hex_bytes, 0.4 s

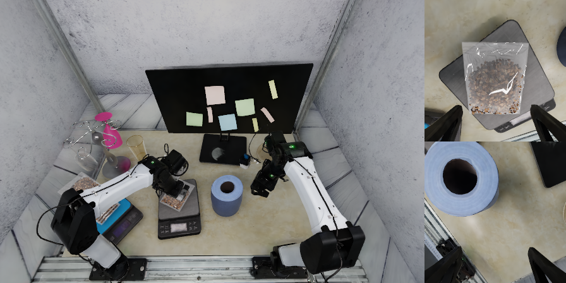R 175 668 379, -24 96 14, 52 1 85, 86. L -170 767 396, 8 98 18, 91 1 -42, 87. Camera 882, -1 75 66, 100 1 0

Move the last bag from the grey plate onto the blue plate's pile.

8008008008008008000007C28109E57F47F583E000
